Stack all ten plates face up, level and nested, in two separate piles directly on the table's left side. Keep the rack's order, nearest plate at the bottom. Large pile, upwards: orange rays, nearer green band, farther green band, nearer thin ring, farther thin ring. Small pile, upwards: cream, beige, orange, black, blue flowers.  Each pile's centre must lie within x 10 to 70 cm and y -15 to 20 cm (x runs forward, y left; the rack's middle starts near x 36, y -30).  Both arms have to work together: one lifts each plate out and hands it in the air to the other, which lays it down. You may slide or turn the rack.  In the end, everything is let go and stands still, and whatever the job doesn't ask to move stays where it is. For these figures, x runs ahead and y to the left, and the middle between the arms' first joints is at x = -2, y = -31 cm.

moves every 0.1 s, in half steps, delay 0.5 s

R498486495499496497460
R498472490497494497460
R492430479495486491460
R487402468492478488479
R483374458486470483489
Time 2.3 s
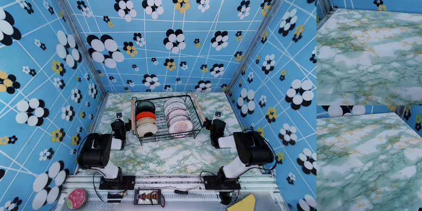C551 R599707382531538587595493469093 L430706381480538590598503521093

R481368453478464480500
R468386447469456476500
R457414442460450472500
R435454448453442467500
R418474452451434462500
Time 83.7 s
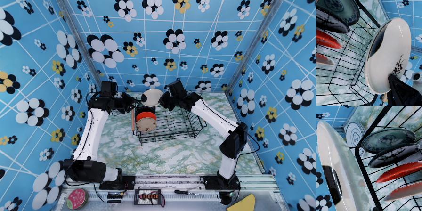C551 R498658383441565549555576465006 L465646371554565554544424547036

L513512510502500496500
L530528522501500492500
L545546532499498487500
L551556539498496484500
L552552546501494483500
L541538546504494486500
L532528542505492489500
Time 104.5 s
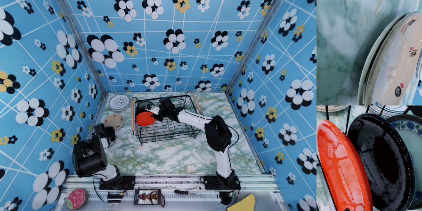C551 R485694387435563544531469590023 L412718369495566575493425566005

R497502497497500501495 L508506497
R497504497 L506506496
R500496496500500504495 L503506497493502497500
R502490494501500507495 L502504496490500498500
R516472494502502516495 L501502498481500498500
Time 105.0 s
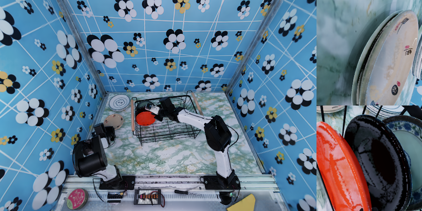C551 R485694388436562545532468589005 L412717370496564576495423564014

R528454490503502523495 L497494503475500498500
R545428491502502531495 L496480494477498499500
R553402492501502538495 L500476480478498499500
R548382494490508544495 L504462460487498501500
R533368494481516549495 L502440455494498504500
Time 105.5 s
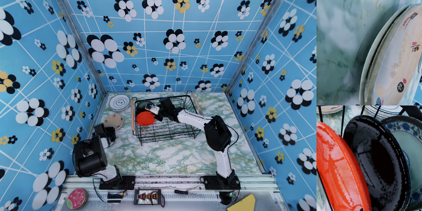C551 R485694388435560546533468589005 L413719368499568573494427568014

R520368493466528549495 L504410456505500504500
R520380493452536547495 L503392458509502504500
R525390498441544542495 L517376470508512501523
R529392499434548542495 L534366482506524501523
R528406495433552541495 L551360492503538499512
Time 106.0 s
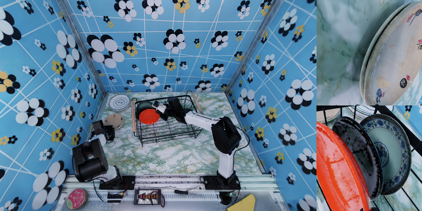C551 R495685388430552549545480587005 L414713365501574567493433574014

R530420491431554538495 L562360492499546497500
R529438488430556535495 L577368494497552497500
R529446488430556535495 L588378492495554496500
R526448489432556536495 L616406499494556493500
R523452488432556536495 L634424503494556493500
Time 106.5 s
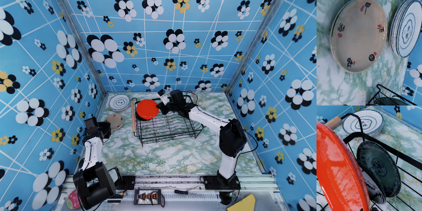C551 R495670388429552548565522573005 L416687362504568573502426568036

R519454486433556534495 L647438508495554496500
R516458487431556534495 L646438515497550497500
R514468487432554532495 L637436520501546498500
R512480488433552530495 L629434523503542499500
R512492488444540524495 L599448518501530498500
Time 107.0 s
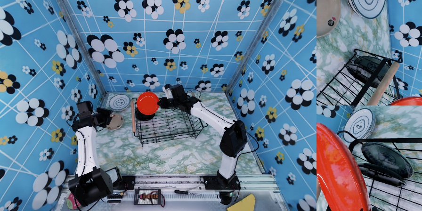C551 R497663386433560545573563525005 L436659366532565569526424560036

R509494489455532518495 L573460512501520498500
R508494492473520512495 L536478502499508497500
R506488496486510507495 L516486498
R505486498496504505495 L508490497
R504484500 L505488498
